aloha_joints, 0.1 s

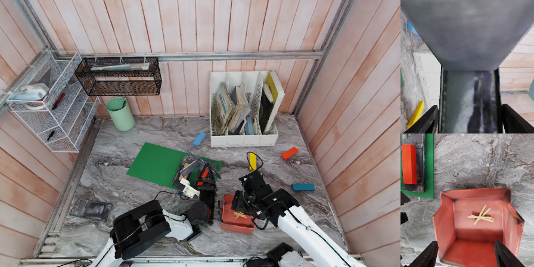R joints 24 55 41 -53 0 45, 196 -218 116, 35 16 -92, -31 -91 -28, 65. L joints -66 133 65 82 -55 -84, 330 -108 153, 97 -18 14, -12 12 99, 75. Camera -77 -55 889, 63 -4 -78, -9 -100 -2
[-1.160, 2.322, 1.127, 1.439, -0.965, -1.469, 0.84, 0.411, 0.957, 0.712, -0.920, 0.001, 0.783, 0.72]

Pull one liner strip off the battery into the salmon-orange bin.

[-1.158, 2.320, 1.125, 1.450, -0.964, -1.471, 0.64, 0.411, 0.957, 0.712, -0.920, 0.001, 0.783, 0.74]
